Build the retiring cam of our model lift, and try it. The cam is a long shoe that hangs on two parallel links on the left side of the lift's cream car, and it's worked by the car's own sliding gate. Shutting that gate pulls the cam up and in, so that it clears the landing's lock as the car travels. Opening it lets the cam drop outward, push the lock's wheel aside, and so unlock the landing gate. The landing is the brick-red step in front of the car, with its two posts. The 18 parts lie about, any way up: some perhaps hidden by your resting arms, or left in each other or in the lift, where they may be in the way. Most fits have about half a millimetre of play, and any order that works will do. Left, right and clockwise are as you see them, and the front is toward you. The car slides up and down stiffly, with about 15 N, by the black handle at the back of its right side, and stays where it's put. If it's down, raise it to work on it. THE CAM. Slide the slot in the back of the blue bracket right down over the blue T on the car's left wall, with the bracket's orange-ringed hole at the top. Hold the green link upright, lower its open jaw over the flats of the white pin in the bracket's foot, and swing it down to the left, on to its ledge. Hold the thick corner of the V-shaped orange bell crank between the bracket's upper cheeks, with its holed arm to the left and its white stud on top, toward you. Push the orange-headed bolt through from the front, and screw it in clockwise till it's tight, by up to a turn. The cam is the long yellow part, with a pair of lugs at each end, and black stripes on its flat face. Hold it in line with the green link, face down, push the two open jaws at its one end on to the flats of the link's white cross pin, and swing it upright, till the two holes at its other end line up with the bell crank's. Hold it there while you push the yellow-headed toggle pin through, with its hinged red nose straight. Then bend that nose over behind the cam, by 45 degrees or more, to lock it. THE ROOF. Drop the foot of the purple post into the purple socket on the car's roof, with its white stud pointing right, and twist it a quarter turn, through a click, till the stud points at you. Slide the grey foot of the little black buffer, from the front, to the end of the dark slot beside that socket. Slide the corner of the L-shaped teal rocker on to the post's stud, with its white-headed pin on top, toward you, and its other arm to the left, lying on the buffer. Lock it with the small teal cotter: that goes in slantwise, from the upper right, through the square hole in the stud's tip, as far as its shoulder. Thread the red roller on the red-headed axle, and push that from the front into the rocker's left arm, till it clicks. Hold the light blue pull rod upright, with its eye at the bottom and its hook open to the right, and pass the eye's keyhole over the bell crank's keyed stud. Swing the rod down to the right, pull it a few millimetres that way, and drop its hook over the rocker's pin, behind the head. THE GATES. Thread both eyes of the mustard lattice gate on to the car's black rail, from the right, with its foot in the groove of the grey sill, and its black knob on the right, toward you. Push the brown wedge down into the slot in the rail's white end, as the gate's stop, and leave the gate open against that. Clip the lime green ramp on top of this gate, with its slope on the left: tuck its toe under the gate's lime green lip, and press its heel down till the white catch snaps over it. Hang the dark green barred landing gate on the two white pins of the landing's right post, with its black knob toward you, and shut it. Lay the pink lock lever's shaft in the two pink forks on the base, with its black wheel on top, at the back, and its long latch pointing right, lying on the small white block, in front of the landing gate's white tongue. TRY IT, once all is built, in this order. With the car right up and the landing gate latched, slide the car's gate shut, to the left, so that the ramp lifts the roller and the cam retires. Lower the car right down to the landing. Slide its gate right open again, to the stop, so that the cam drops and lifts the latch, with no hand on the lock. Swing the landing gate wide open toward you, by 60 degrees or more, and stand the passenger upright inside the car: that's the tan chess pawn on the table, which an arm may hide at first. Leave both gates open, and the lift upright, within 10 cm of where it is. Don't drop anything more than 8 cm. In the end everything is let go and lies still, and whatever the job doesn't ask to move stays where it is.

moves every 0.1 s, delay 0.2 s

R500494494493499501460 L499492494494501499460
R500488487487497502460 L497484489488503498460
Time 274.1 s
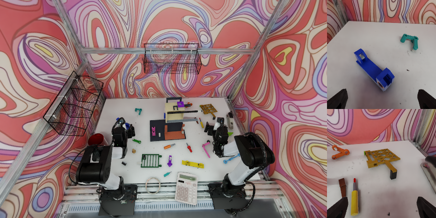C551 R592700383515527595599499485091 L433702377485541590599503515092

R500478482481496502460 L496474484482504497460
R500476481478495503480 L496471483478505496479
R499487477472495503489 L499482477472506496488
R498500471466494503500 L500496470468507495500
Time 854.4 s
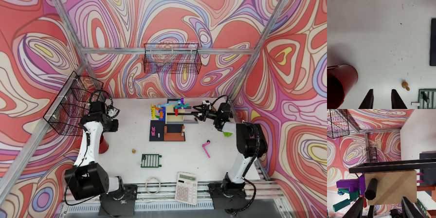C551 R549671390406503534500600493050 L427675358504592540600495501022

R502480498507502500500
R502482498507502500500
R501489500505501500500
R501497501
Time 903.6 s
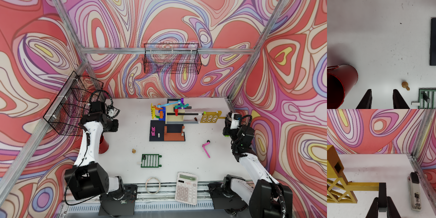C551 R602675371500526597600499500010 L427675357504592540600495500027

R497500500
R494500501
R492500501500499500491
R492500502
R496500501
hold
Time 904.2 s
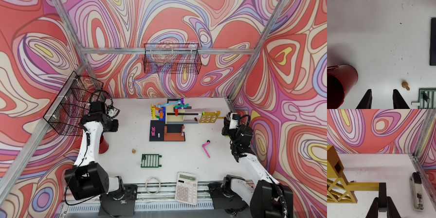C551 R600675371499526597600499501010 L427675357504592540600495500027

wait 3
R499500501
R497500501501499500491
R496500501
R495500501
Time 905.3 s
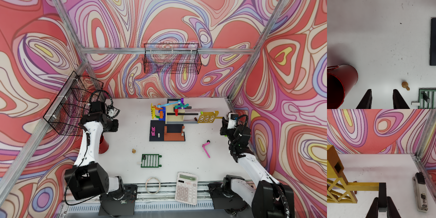C551 R597675371498526597600500502010 L427675357504592540600495500027

hold
hold
R493499500
R485499500
R479500500500501500491
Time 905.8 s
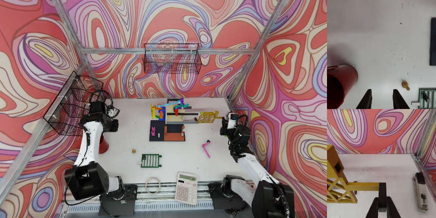C551 R597675371498525597600500502010 L427675357504592540600495500027

R480500499
R481500498
R482500498
R482501499
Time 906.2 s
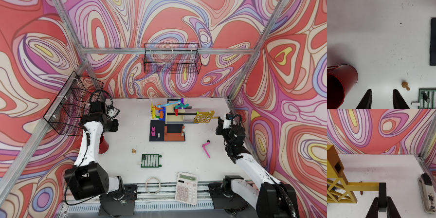C551 R589675371499525597600499502010 L427675357504592540600495500027

R484501499
R487501499499502501491
R492501500
R493501501
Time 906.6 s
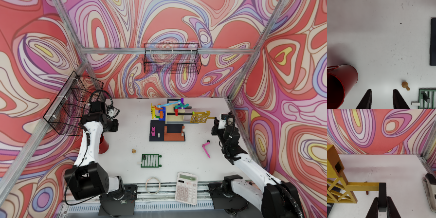C551 R584675371500525597600498500010 L427675357504592540600495500027

R493501501
R491501501
R490501502
R490501502
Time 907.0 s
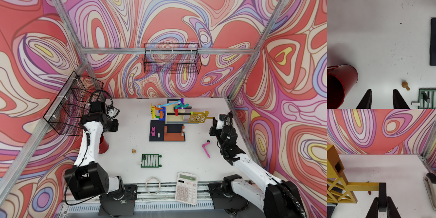C551 R582675370501525597600499499010 L427675357504592540600495500027

R492501502
R495500502
R496500503
R496500503
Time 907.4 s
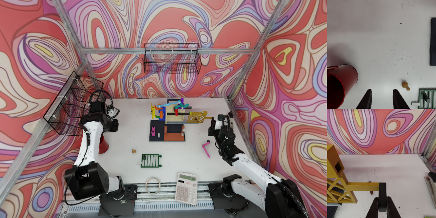C551 R580675370502525597600499499010 L427675357504592540600495500027

R496500503
R496500503
R497500503
R499499502
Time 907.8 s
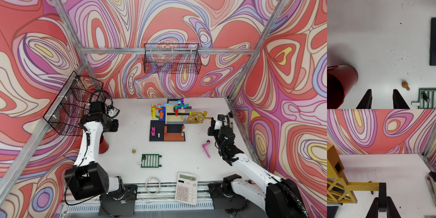C551 R579675370501525597600500499010 L427675357504592540600495500027

hold
hold
hold
hold
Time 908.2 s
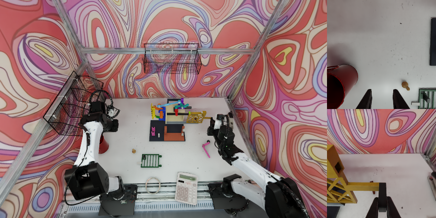C551 R578675371500526597600500500010 L427675357504592540600495500027

hold
R499499500
R497500499
R495500498
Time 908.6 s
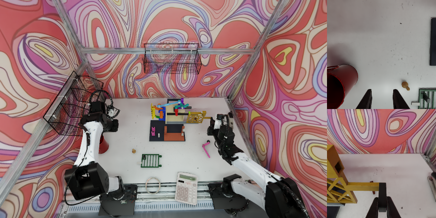C551 R578675371500526597600499500010 L427675357504592540600495500027

R493500498
R495500498
R497501499
R498501499
R498501499
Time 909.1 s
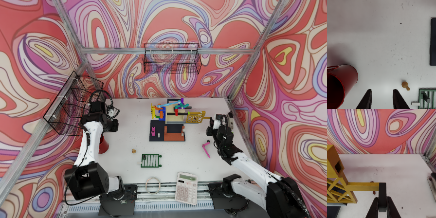C551 R577675371501525597600498500010 L427675357504592540600495500027

R497501499
R497501499
R498501499
hold
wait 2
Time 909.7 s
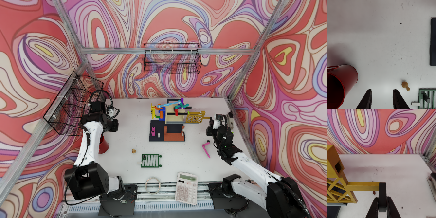C551 R577674371501525597600498499010 L427675357504592540600495500027

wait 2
R497501499500499500491
R496501499
R496501499
R496501499
R496501499
R496501499
R496501499
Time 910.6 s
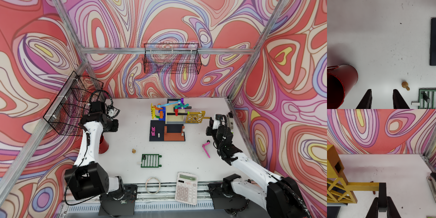C551 R577674370502525597600498499010 L427675357504592540600495500027

R497501499
R497501499
R497501500
R497501500
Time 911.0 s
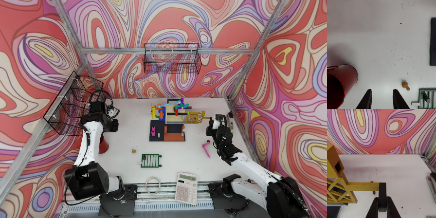C551 R577674370502525597600498499010 L427675357504592540600495500027

R497501500
R497501500
R497501500
R497501500
R498501500
R498501500
R498501500
R496502500
R495502500500498501491
R494503500
R493503500500497501491
R493503500500497501491
R493502500
R494502500
R494502500
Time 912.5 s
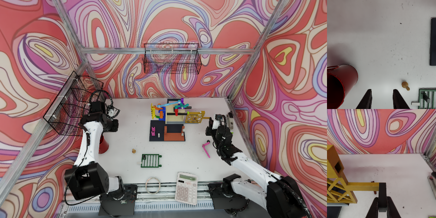C551 R576675370501525597600499499010 L427675357504592540600495500027

R494502500
R494502500
R494502500
R495501499
R498501499
R498501499
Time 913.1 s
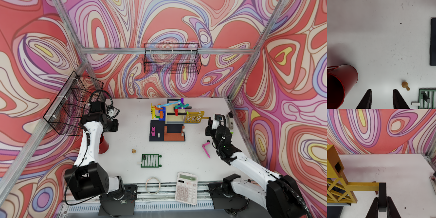C551 R575675371500525597600500500010 L427675357504592540600495500027

R499501499
R499501499
R499501499
hold
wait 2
